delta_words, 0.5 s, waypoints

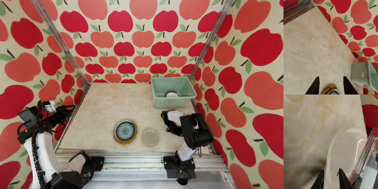R 300 769 229, 63 74 -24, 57 -65 -50, 26. L -439 527 315, 14 49 86, 60 -73 32, 40. Camera 793, 0 77 63, 100 0 0

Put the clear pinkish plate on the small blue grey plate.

R right 5 away 1 tipaway 1 ccw 1 tipright 1 close 26 L left 1 down 1 tipaway 0
